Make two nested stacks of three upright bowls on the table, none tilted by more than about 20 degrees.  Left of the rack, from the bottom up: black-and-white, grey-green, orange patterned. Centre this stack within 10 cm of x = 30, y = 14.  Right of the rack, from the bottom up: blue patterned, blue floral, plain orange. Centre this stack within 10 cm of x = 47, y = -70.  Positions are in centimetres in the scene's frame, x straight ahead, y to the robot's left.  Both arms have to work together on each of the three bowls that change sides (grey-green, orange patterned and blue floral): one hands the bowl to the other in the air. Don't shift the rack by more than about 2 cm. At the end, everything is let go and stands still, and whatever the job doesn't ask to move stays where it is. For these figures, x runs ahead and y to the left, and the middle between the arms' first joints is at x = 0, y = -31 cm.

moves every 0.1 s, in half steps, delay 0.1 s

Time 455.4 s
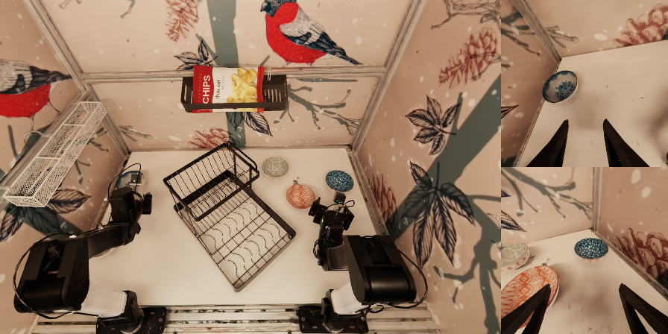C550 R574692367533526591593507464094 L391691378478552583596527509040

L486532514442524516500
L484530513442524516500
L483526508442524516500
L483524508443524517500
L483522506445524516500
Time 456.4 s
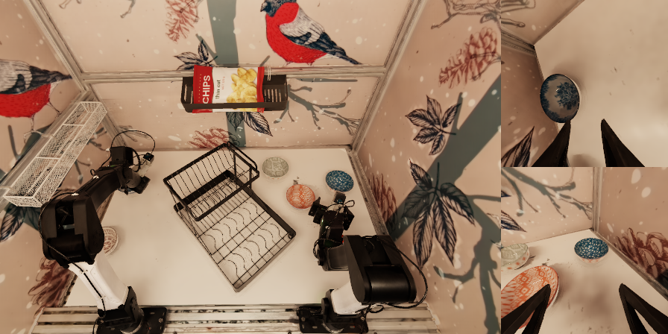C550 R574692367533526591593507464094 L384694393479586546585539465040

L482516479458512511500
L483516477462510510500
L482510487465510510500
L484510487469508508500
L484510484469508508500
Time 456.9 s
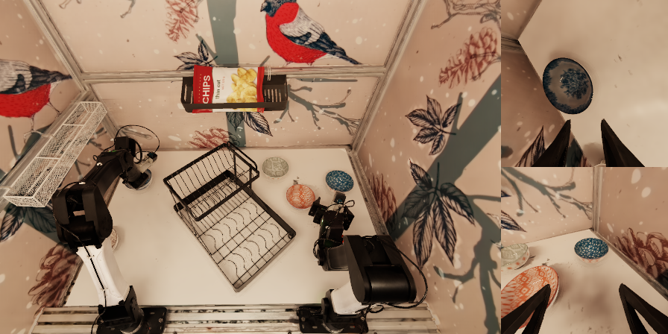C550 R574692367533526591593507464094 L382696394476592531580537453040

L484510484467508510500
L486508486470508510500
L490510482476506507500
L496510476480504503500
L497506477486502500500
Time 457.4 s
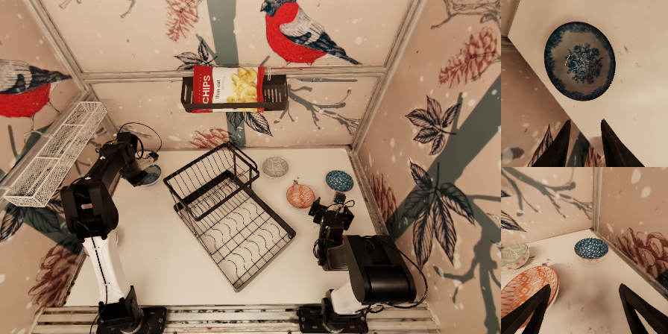C550 R574692367533526591593507464094 L380697395473594522577534446040

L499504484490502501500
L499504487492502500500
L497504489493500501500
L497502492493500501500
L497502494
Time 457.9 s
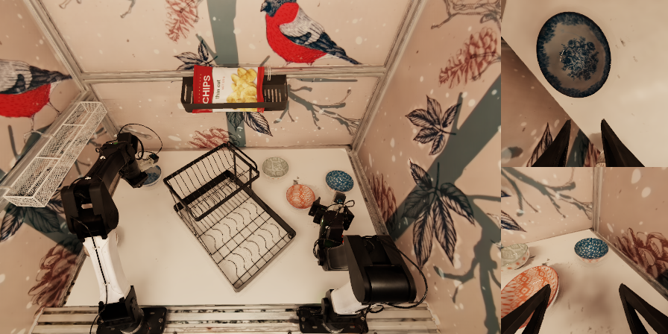C550 R574692367533526591593507464094 L380697393473594519576533444040

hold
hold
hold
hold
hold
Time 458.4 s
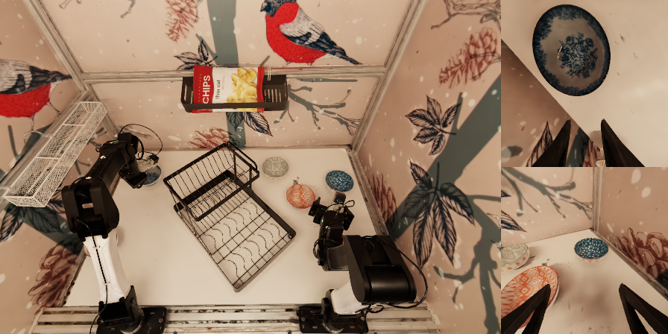C550 R574692367533526591593507464094 L379697393473595517576532444040

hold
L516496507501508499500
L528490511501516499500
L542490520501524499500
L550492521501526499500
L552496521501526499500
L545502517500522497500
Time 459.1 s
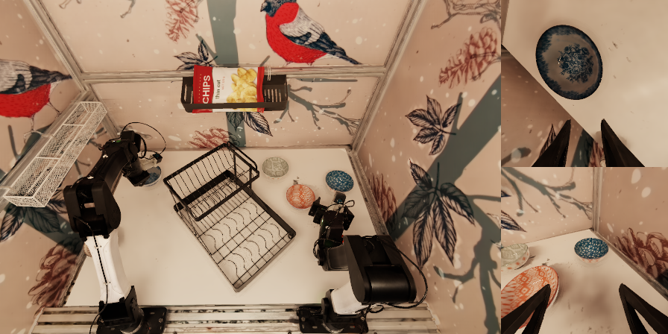C550 R574692367533526591593507464094 L384696395473594521569534436040

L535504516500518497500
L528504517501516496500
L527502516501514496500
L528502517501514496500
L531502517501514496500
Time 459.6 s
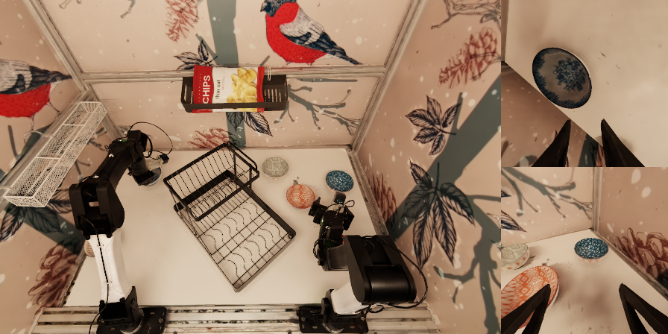C550 R574692367533526591593507464094 L387696397475594522563533430040

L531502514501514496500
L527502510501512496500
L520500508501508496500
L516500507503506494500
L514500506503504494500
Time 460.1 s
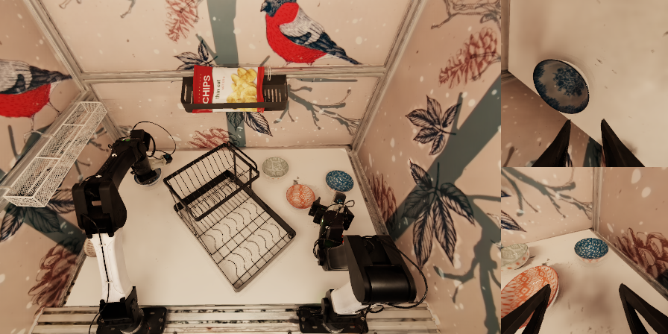C550 R574692367533526591593507464094 L390697398476594523560533427040

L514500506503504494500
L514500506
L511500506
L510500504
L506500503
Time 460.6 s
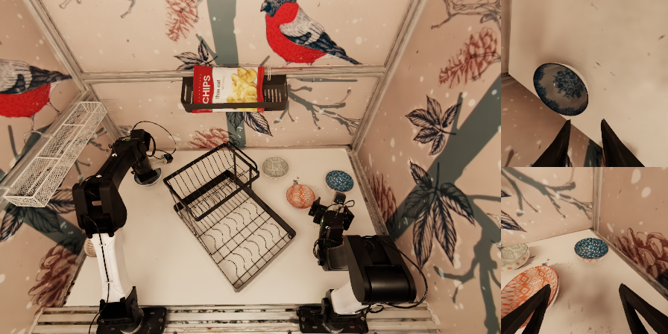C550 R574692367533526591593507464094 L391697399478595524559532426040

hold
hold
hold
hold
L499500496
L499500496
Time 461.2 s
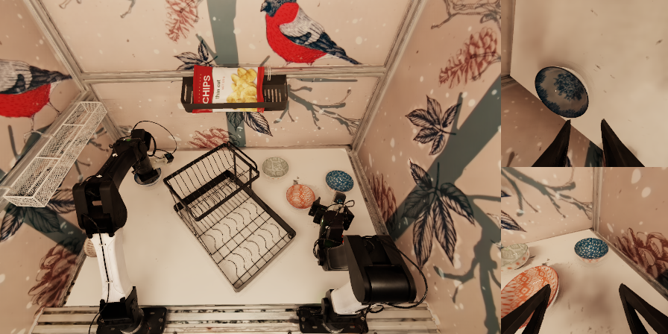C550 R574692367533526591593507464094 L391697399479595525559532426040

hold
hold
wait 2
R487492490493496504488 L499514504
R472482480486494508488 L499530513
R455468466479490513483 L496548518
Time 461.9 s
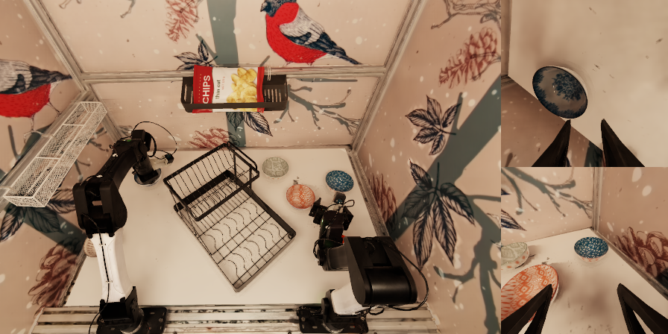C550 R573691366532527591593507465083 L391698399479595524559532426040

R446468458472488517489 L493560521
R449484449462490518483 L490570518
R452500441451490518488 L490570516
R450510434446490517483 L493556516
R450508428446490517488 L494544514
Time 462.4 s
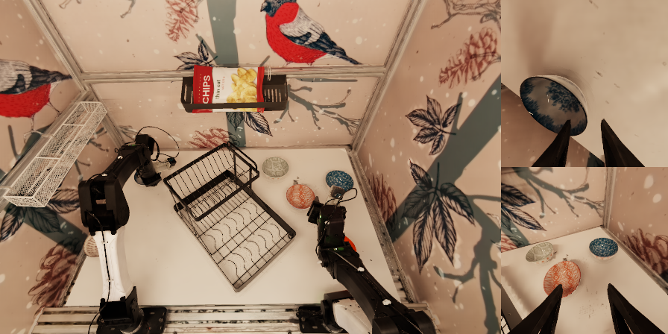C550 R562678360520539590595514473057 L391707401479595525559532426040

R449502424448488518483 L494532511500498500488
R450494419448488518488 L494526506499498501488
R460494429456492516494 L494522503497498500494
R460488429456492516500 L496522501
R459484425456492516500 L494522500
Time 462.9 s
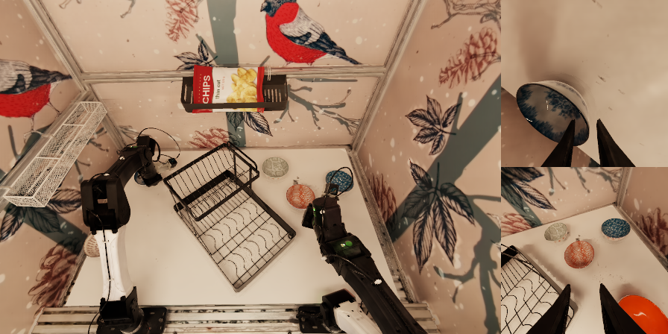C550 R551673350506560580596518479040 L391708403479594526559533426028

R463480432462492516500 L494522500
R459476431462492516500 L496516501497500500472
R459480425459492516500 L496508501499500501472
R463480432463492514500 L496498504501500501489
R465476434463492514500
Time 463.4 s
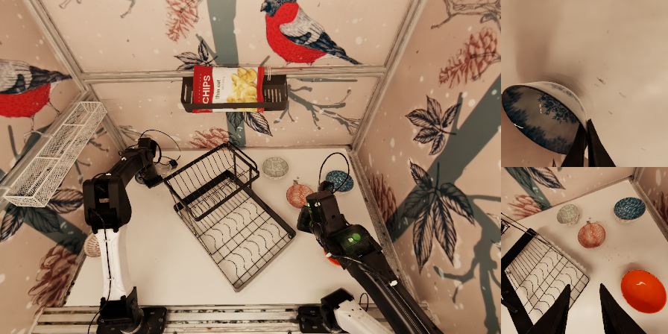C550 R541664340492573568595525483040 L391711402478595524559532426004

R463480429462492513500
R453476425460490514500
R450474425460490517500
R449482426459492516500 L499472501
R446486426459492516500 L499444501
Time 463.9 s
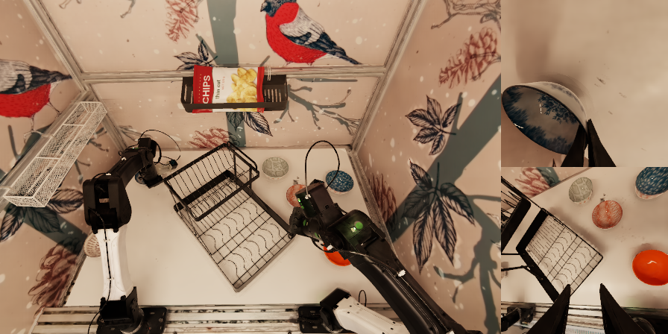C550 R531659331480584551594531486040 L391711402478595524559532426004

R452494435462494513500 L504416504506506497497
R459500445467496510500 L508392508510512496497
R465504453470498507500 L513382507514518494497
R479502465479498504500 L511398503513514496497
R493498476486500503500 L513386499517516497497
